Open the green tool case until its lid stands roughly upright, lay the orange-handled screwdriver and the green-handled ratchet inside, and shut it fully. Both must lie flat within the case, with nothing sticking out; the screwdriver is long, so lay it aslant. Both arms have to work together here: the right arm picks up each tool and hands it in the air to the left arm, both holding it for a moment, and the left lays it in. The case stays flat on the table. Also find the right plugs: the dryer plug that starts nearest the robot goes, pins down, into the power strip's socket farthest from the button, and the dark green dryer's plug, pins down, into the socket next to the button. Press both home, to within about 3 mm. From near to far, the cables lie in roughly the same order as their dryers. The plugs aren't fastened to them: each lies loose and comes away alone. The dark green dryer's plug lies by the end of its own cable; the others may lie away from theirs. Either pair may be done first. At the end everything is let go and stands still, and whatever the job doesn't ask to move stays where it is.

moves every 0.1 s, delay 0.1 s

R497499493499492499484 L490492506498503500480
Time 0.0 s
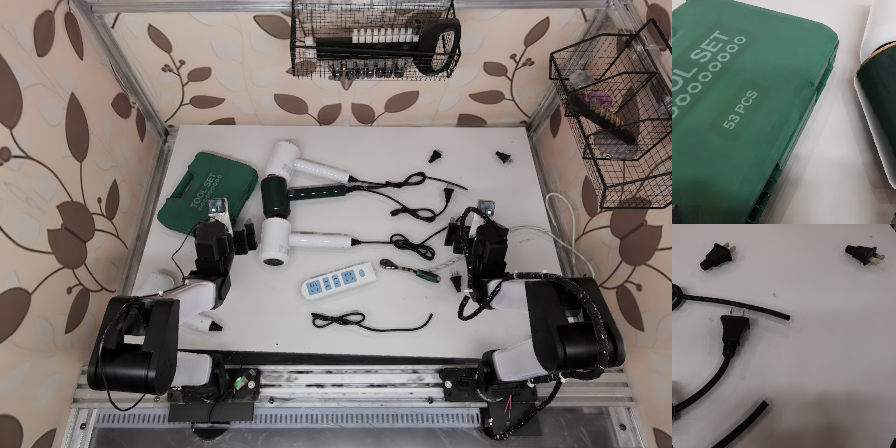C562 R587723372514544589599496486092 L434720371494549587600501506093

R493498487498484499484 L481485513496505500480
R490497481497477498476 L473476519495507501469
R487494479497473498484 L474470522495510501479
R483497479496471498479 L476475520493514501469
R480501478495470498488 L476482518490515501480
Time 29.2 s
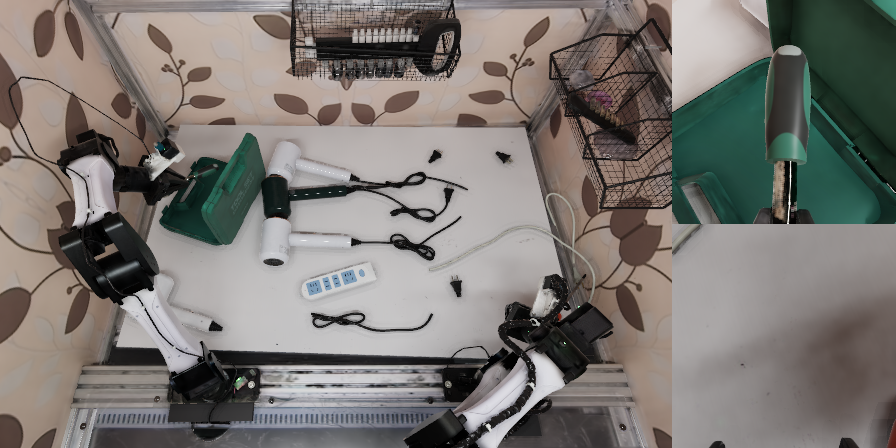C562 R603722312510580558593514465047 L410701388561569540552504415010

R517503478487514501500 L507523488500495496491
R519503476486516502505 L507532492500496496491
R519503476486517502505 L506534498501496497491
R516502477487515501500 L506530501502497498491
R511501482490512500500 L505516503504498498491
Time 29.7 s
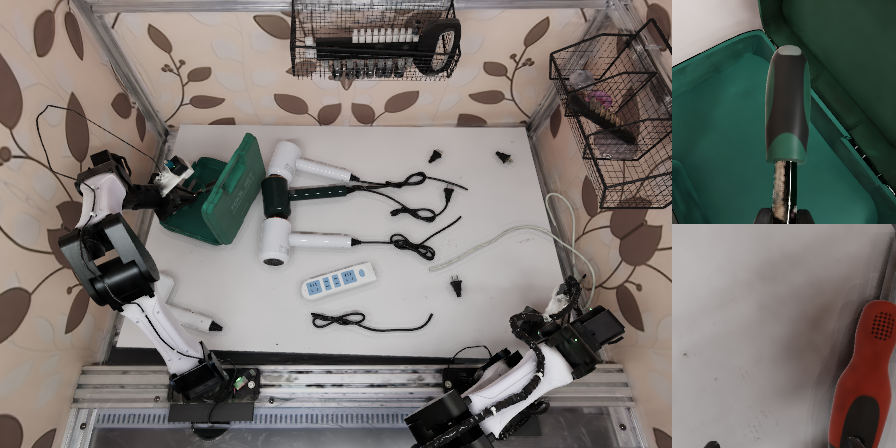C562 R610724306519587546585509449052 L412714384560569541557499418010

R510501483491511500500 L504512504504499499491
R510500485492510501500 L506512503503500499491
R510500485492510501500 L508515501
R509499487493509501500 L509515500
R508498489494507500500 L508515499
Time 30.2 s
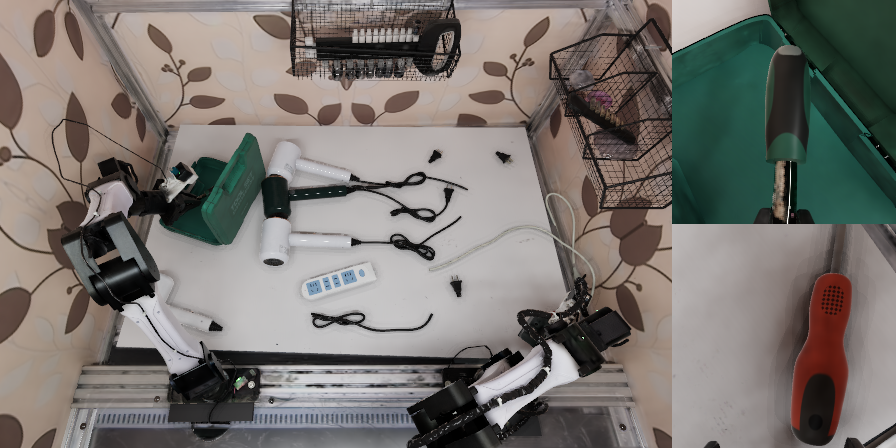C562 R613725302522590537579505439052 L412719386559568544558503419010

R508497490495507499500 L507515498
R508497491495507499500 L507517498499500497491
R508497491495506499500 L508518497499500497491
R508497491495506500500 L509519497498501496491
R506497492496505500500 L508517497498501496491
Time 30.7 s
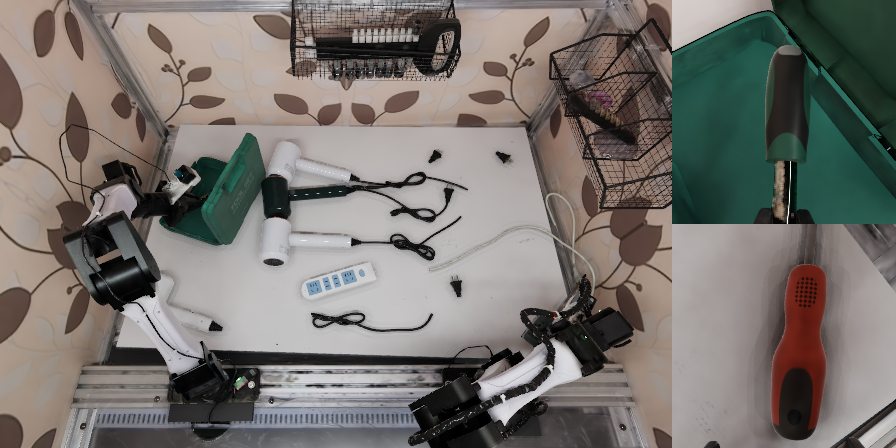C562 R615725300524592532576503435052 L412722387558568546558505419010

R505496494496504500500 L507514497498501496491
R503496495497503499500 L507512496498501496491
R503496495497503499500 L507511495498501496491
R503497495497503500500 L508511495497501496491
R502496496498503500500 L507509495497501496491
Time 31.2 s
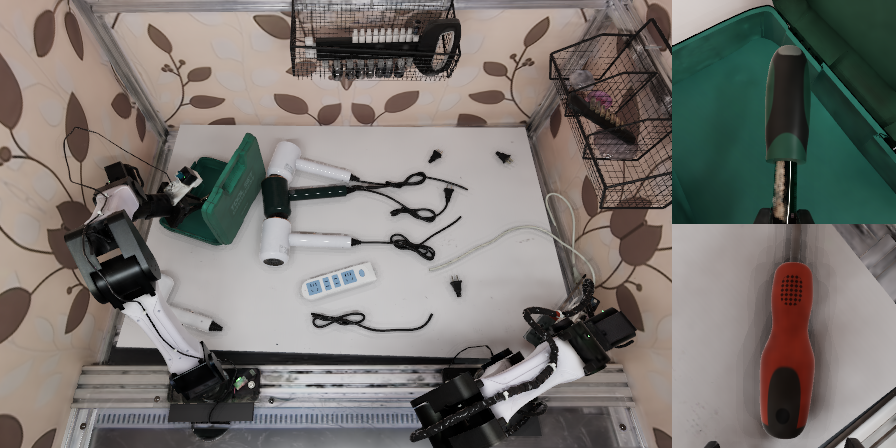C562 R616725299525592530574502433052 L413724387558568545558505419010

R501497497 L506505497499500497491
R500499497 L504500498
R498501497 L503497500
R498502498 L501495502
R498501499 L500494502
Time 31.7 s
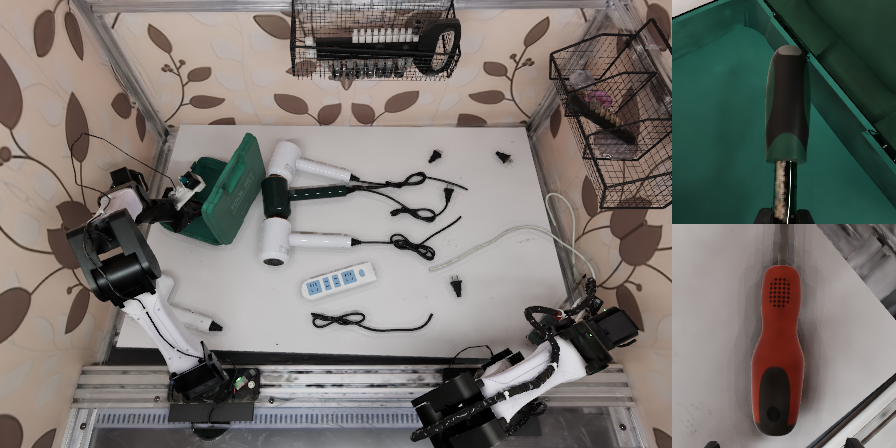C562 R617724299526592528573500431052 L414727385560567543558501419010

L500495502
L499496501
L499496501
L499496501
L499496501
L499496501
R502506503 L502507502
R503513505500501500500 L504518504
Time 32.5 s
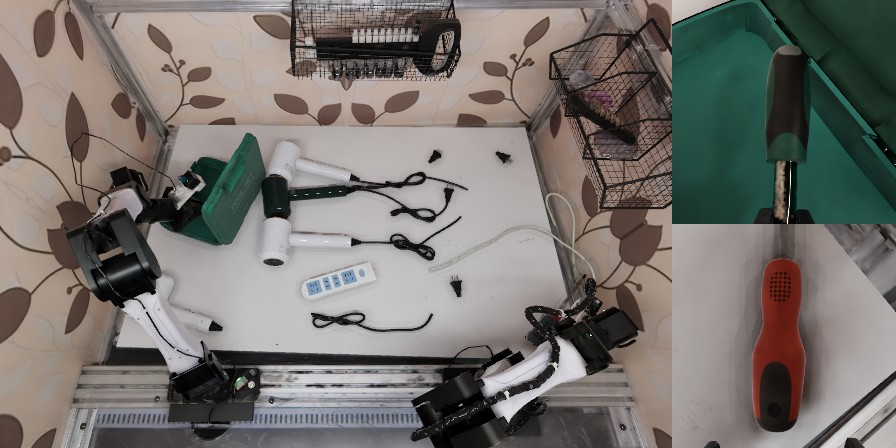C562 R616724298526593528573500431052 L414727386560567544558501419010

R505519506 L506526504
R505524507 L506532502
R504519505500502499500 L503529501
R505516505 L501529500
R506516505501502498500 L500528499497499499491
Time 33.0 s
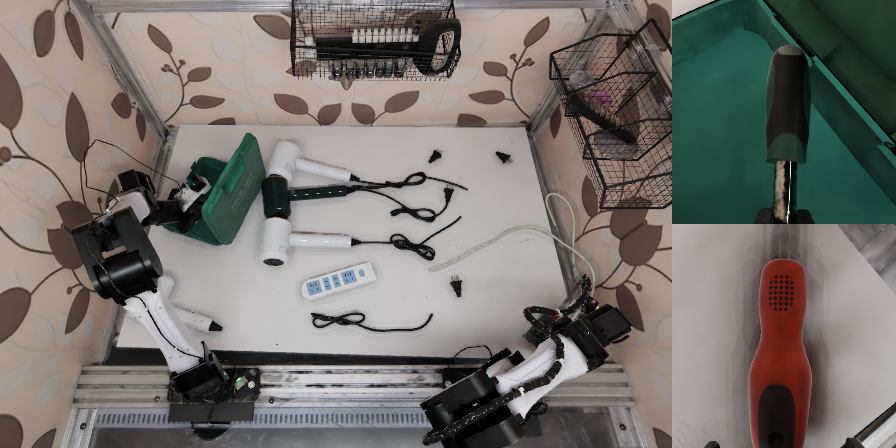C562 R617730300525593527572501430052 L416731387560566546558504418010

R504514504 L500524498497499499491
R503515504 L501522497496499499491
R503513504500501499500 L501518496496500499491
R502514504 L501517497496500499491
R501512503 L501517496496500499491
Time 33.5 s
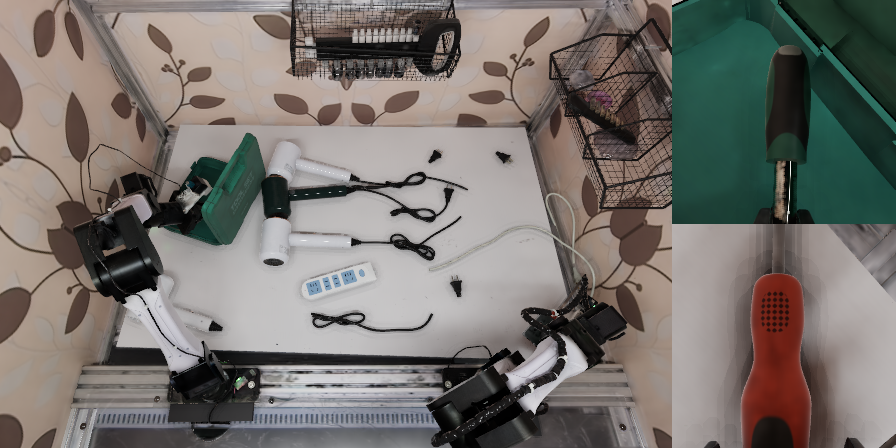C562 R619733301526593527571501429052 L416733388560566546558505419010

R501511502 L501517496496500499491
R501511502500501499500 L501513497
R500513502 L501508498498500500529
R499514502 L500503499500500501529
R500511501 L500501499500500501522
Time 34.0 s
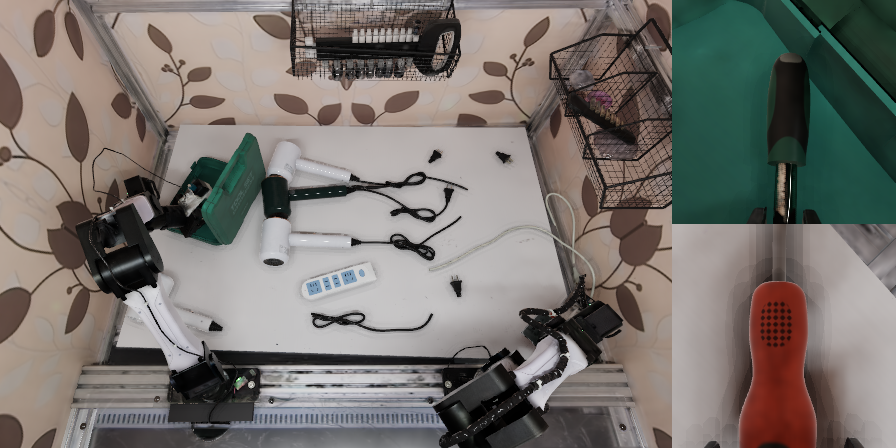C562 R620736302526593527570501429052 L416737387560566545558501419026

R500508501 L500501498
R499506501 L500501498
R498506500 L500501498
R497507499 L500501498
R497507499
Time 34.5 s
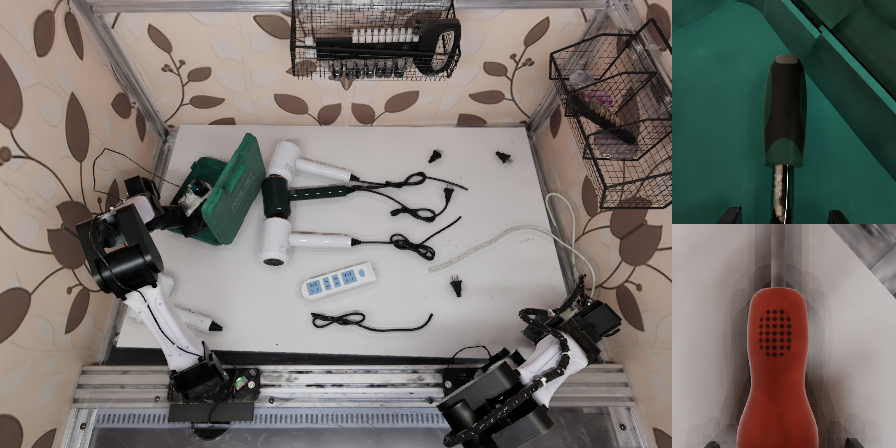C562 R620736303527592527570501428052 L416737387560566545558502419037

R497505499
R499502500
hold
hold
R500501500500501500460
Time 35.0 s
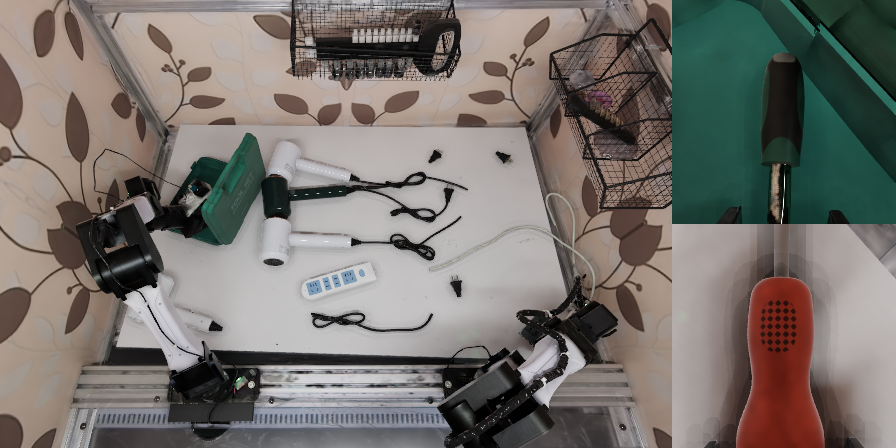C562 R620738303527593527570501428052 L417738387560566545558502419037

R499501500500501500460
R500500500500501500465
R500500500500500500469
R499501499500500501469
R499500500500500500469
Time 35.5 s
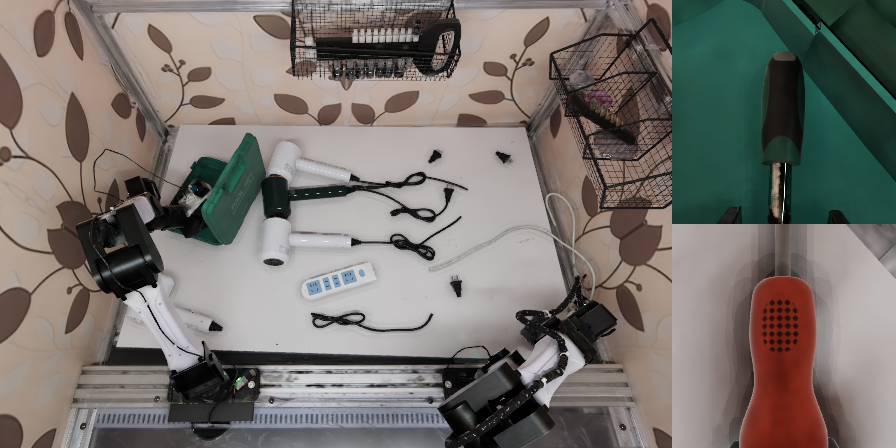C562 R620738303527592527569501428031 L416738387560566545558502419037

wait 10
R497496500500494501490 L498484499
R495491501500488501490 L497469498
R493488501499485501490 L496460498
R488477507500480501490 L494444500504502500500
R486465513501476500490 L494435500505504499500
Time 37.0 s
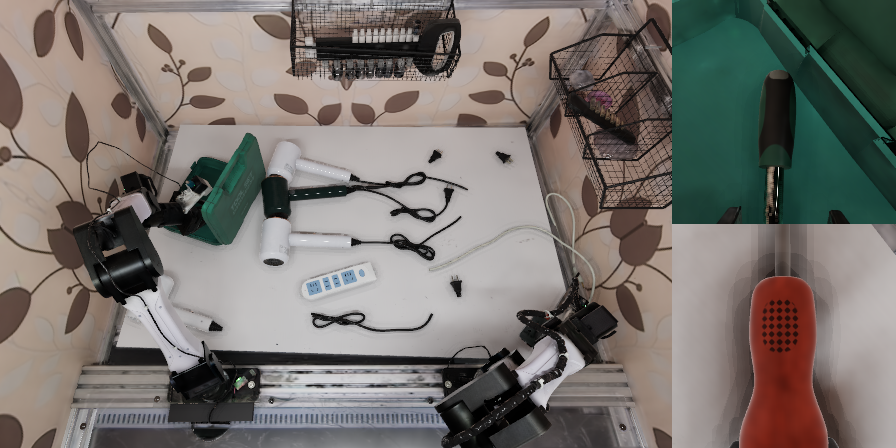C562 R618738302524593527575500434031 L417731386560567544558502419037

R481451519502473499490 L495427498507508496500
R477441524503472499490 L496422497508510494500
R473450523502475500490 L499430494508511492507
R471462519501479502490 L503439491506510491507
R471473515500483503490 L506449489505510490500
